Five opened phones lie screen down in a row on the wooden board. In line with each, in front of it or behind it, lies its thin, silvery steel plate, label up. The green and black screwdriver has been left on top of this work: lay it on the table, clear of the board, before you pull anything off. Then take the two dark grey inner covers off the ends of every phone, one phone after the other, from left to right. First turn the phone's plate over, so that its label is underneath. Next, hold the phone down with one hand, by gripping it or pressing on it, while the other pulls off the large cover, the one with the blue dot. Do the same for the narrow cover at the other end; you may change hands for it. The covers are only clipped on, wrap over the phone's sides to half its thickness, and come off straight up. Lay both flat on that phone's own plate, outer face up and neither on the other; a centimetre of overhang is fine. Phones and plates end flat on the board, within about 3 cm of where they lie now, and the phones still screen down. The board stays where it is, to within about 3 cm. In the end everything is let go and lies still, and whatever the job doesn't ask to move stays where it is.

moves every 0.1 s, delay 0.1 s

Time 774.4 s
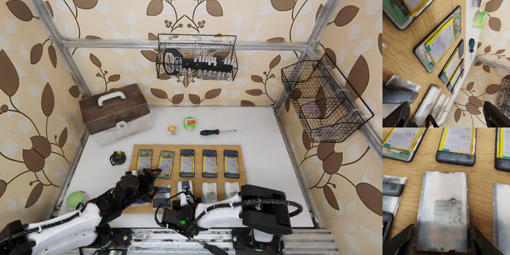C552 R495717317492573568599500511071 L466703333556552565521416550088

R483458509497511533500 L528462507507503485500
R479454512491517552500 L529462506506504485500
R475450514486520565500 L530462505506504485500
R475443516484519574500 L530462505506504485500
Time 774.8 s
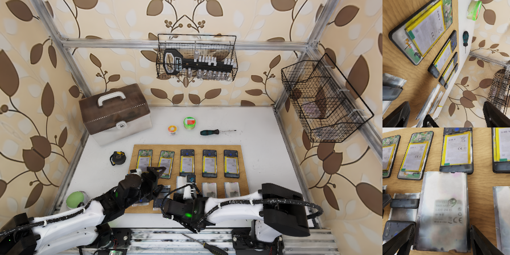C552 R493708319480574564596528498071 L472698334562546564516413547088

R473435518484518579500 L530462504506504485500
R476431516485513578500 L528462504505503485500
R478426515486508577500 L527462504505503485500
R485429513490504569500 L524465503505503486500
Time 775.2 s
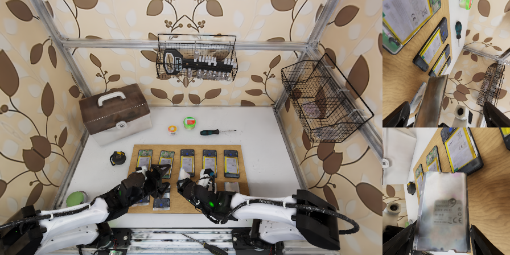C552 R493699325448562559556577469071 L478694335567539563510411545088

R491432511494501560500 L521470503504503488500
R494446508499501543500 L517475502504502491500
R497458508502502529500 L513478501503502493500
R495463506505501519500 L511480501503502493500
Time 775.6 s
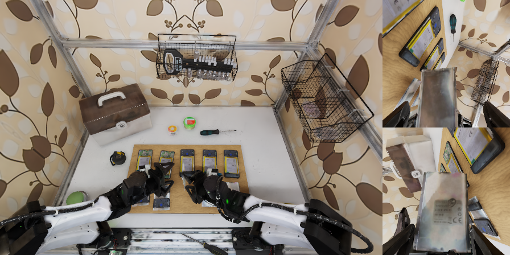C552 R494692328428541556516588455071 L481691335570535563506410543088

R496466505506501514500 L509481501503501494500
R496468504506501512500 L509481501503501494500
R496470503507501510500 L509482501503501494500
R497471504507501510500 L508482502502501494500
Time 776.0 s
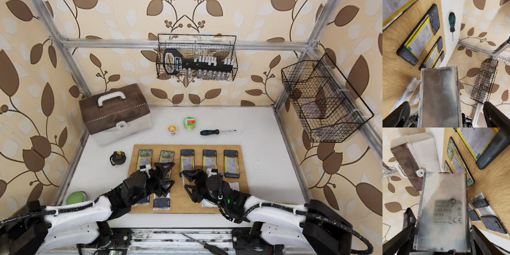C552 R493690329426538556510588454071 L482690335571534562505410543088

R498472504507501509500 L508483502502501495500
R498475503506501508500 L507485501502501495500
R499482503504501505500 L505489501502501497500
R499490502502501503500 L503496500
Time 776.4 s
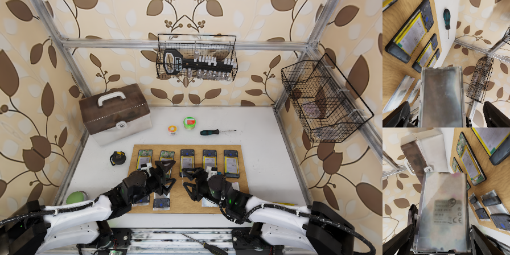C552 R493685329424530557504590458071 L483687336572530563502409541088

R500496502
R500497502
R500498501
hold
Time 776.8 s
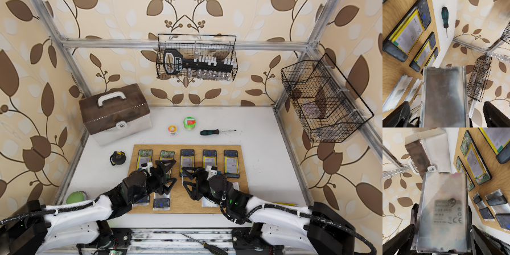C552 R492683329423528558502591459071 L484686336573529562501409541088

hold
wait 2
L502499501500499499500
L504498502501499499500
L510498504
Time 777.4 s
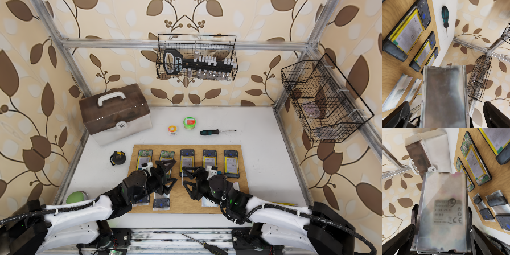C552 R493683330424528558502591459071 L485686336573529562502409541088

L514498507
L517500508
L517501508
L512501506500497499500
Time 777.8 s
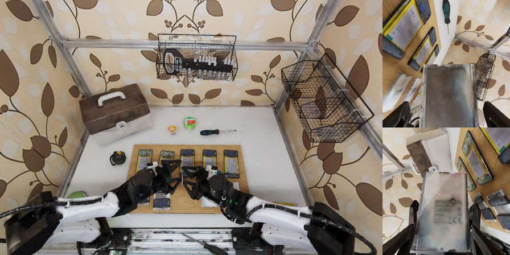C552 R492683330424527558502591459071 L490687336574530560503409541088

L508501505
L502498505500497499500
L499499504
L497500504500497500495
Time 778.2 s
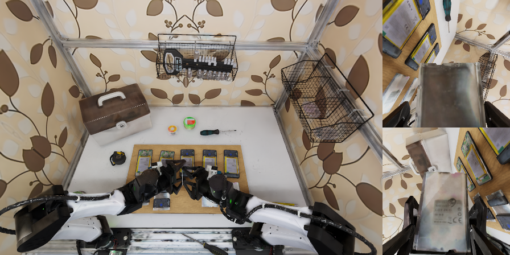C552 R493683330424528558502591459071 L494688337574530560503409541088

L497501503500498500495
L497501503500498500491
L497501503500498500491
L497501503500498500491
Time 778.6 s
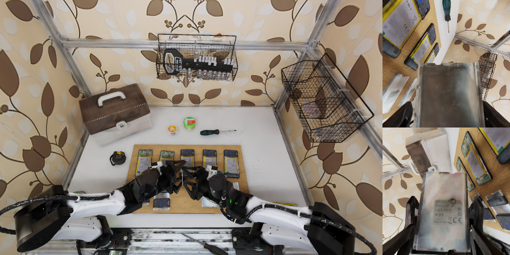C552 R493683330424528558502591459071 L494688337574529560502409541080

L498501502500498500491
L498502501500499500491
L498502501500499501491
L498502501501500501491
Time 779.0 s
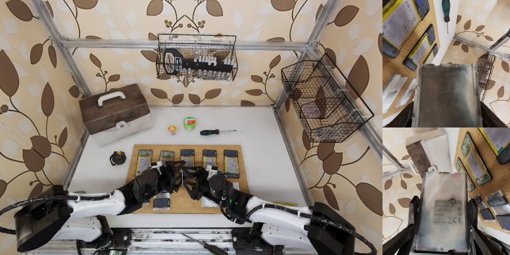C552 R493683330424528558502591459071 L493687337574529561501409542072

L499502500500500501495
L499502499500500501495
L499502499500500501495
L499502500500500501506
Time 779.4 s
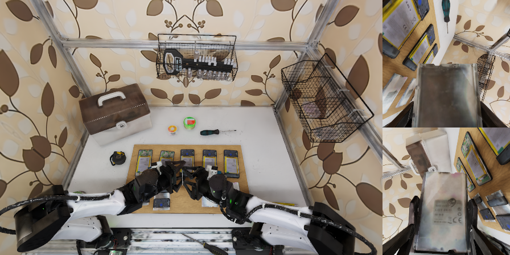C552 R493683330424528558502591459071 L493687337574529561501409542071

L499502500
L499502500
L499502499
L499502500
L499502500
L499502500
L499502499
L499502499
L499502500
L499502500
L499502500
L499502499
L500502499
L499502500
L499502500
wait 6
R500500500500500500514
R500500500500500500514
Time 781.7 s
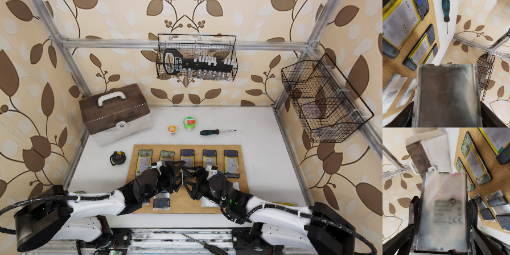C552 R493683330424528558502591459073 L493687337573529561501409541071

R500500501501500500510
L502495500
R506502496500500498500 L499492497500500497500
R513504493499499497500 L495493494499500498500
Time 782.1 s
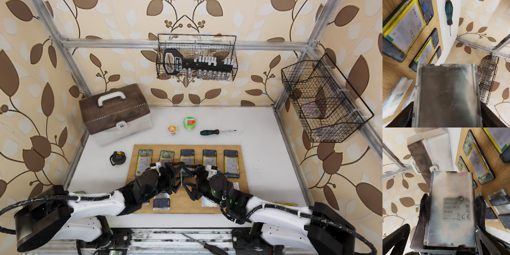C552 R492682330423527558501591459084 L492690337572531562504409541071

R522502489499499497500 L493494494499499501500
R529503487499500496500 L493497496499498503500
R529523495497501483500 L492517496498497519500
R526541503495502471500 L490535496498496533500
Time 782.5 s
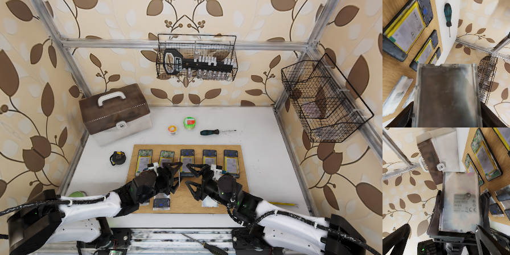C552 R498675328422521559496592462084 L490689336570534563506409542071

R525550515494501455500 L491537494500498548500
R527546522494499445500 L490534493503501557500
R527532531494494441505 L490531491506505564500
R529528533492490438505 L486530490508509569500
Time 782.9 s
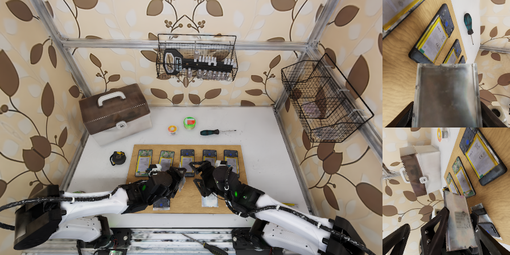C552 R502683334436548560527587458085 L491697333552559562543420541071

R529528535488485438500 L484529489509513572500
R529530533484480439500 L483526489511516574500
R529533531481476443500 L488523490511517566500
R530533529478473448500 L493521491510517558500
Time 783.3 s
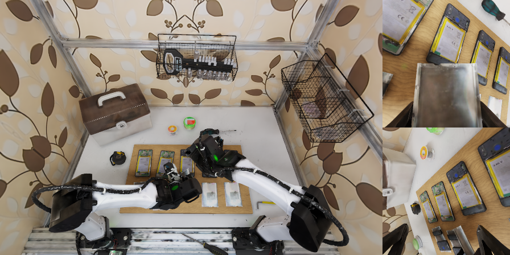C552 R503685352464578550570559459088 L495705329516577562589461525071

R528530526477471455500 L496523495507512540500
R526527525476470460500 L500525498505508525500
R523524521478473468500 L496524500504504513500
R520522519480477474500 L496522501503501507500
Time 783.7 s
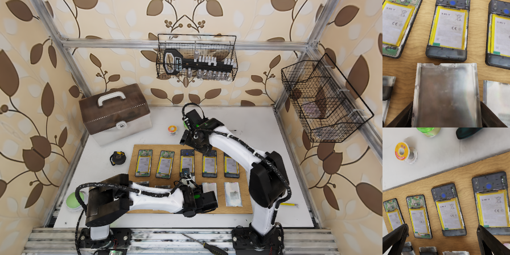C552 R503690369486594532593523473088 L497715327496576564599496511071

R518517510486484481500 L497513501502500504500
R514512505490489487500 L494508501502499504500
R515510494492494490500 L494505501502499504500
R514508492494496492500 L493503501502499503500
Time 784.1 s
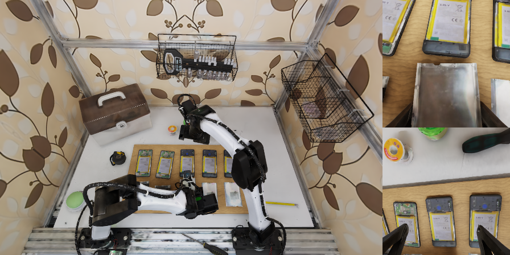C552 R503693378493597524599510486088 L497718327495576565600499510071

R514510490494498492500 L493503501502499503500
R514510491494499493500 L493503501502499504500
R514510491494499493500 L494502501502499504500
R514510491494499493500 L494502501502499503500
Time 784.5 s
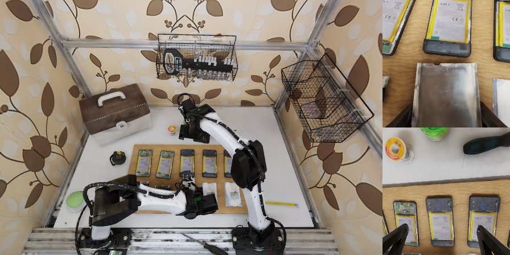C552 R504693378494597524599509488088 L497719327495576565600499510071

R512510492494500494500 L495502501502499503500
R509508494496500495500 L495501500
R505505496497500497500 L496501499
R502501498 L497501499
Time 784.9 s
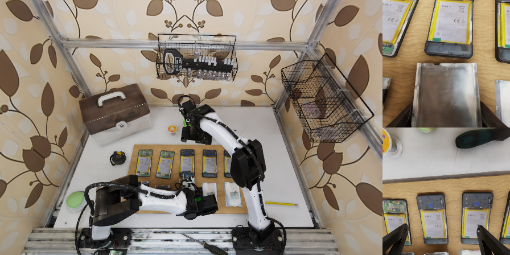C552 R507695376499598519599503488088 L496719327493575566600501510071

hold
hold
R498499502
R498499502
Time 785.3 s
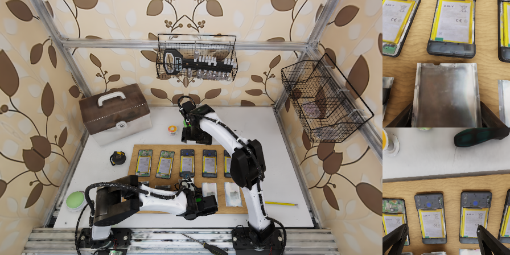C552 R507695376500598519599502488088 L495719327492574566599502510071

R498499502
hold
hold
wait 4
R497506498498499500500 L500500500499500500514
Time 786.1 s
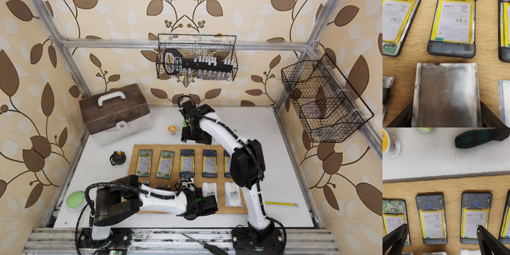C552 R507695376500598519599503488088 L495719327492574566599502510071

R493512497496498500500 L500500500499500500514
R487520498493496499500 L500500500499500500510
R481526498492494499500
R477530499492493499500 L501491500
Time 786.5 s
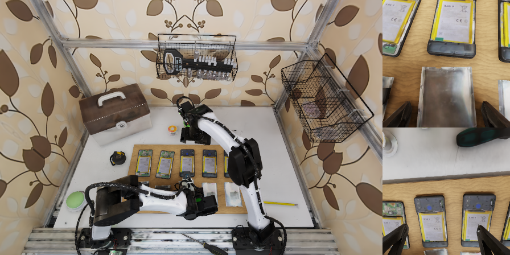C552 R505699378501599516599501489088 L495719327492574566599502510084

R475531496492492500500 L502482501500500499500
R475527496493492500500 L502470501
R477524498495493500500 L504459502
R484514498497495501500 L507457511504508499478
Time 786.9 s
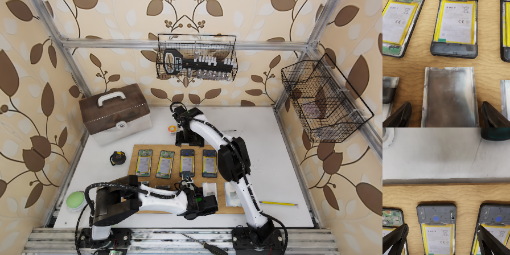C552 R499709379502599510600499495088 L495717327490575566599505510084

R490506496498497501500 L510459520507515502478
R494499495 L510464536511525511467
R495498496 L508467552515532519479
R495498495 L508474564515537527468
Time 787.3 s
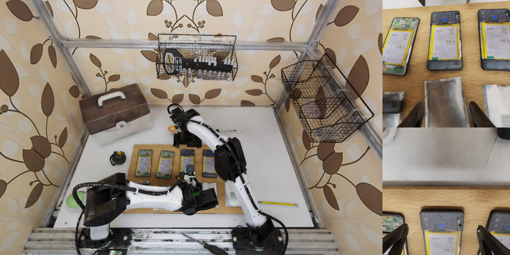C552 R497712380502600509600499496088 L496709332496572570599510496049

R496500495 L512478568515541532478
R496500494 L518478570515545536473
R496500495 L520480569515547540484
R497500496 L518499558510546542494
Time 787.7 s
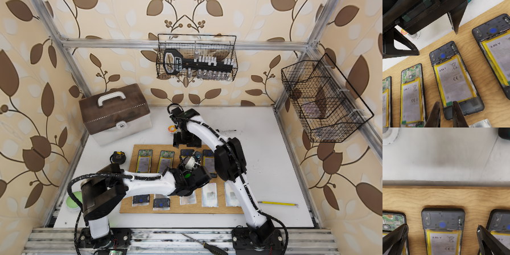C552 R496712379501600509600499497088 L495705352499564577583543466008

R498500497 L515518548506544544500
L512520532503533533500
L510512520502522521500
L512496512503514508500
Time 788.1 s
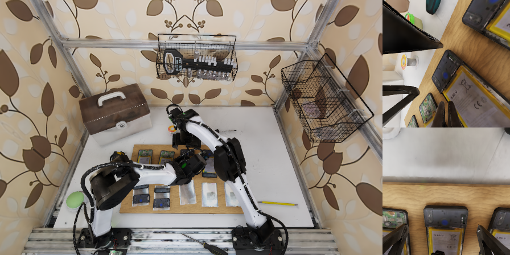C552 R495712378501600508600500498088 L493713365498564577541571442003

L513490509503508500500
L512490508503505496500
L512490508502503494500
L511491508502502494500
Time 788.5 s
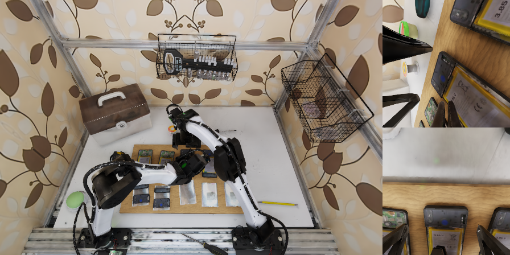C552 R495712378501600508600500498088 L494714365499563577530574440003

L511491508502502493500
L510491507502501494500
L508492505502501495500
L506493503501500497500
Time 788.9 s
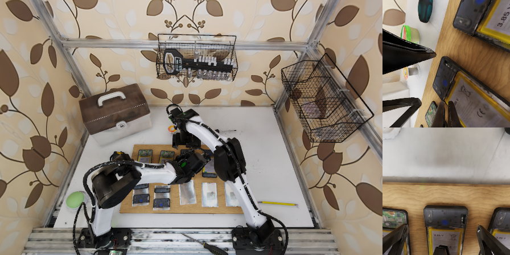C552 R495712378501600508600500498088 L495713367502563578531574440003

L504495502
L502496501
hold
L498501499
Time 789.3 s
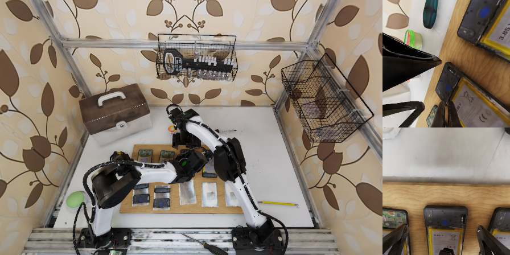C552 R495712378501600508600500498088 L497712367503562578533574441003

L498501499
L498501499
L498501499
L498501499
L498501499
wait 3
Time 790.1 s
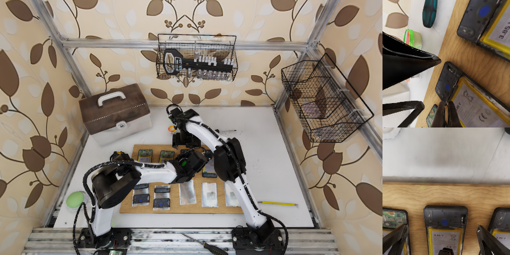C552 R495712378501600508600500498088 L496712367503562578533573440003

hold
hold
R500503500502500501500 L501500501501500499500
R498505500503501501500 L502501501
R498509499503501502500 L503506501501501498500
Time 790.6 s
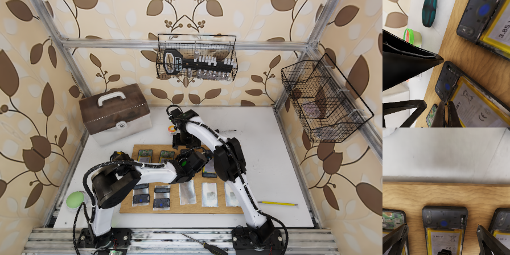C552 R496714377502600506600498498088 L496712367503562578533573440003

R495504503505502503500 L504510502
R495501504506501503500 L503516501
R494498505506501503500 L501523500
R494497505505501503500 L499524499499502502500
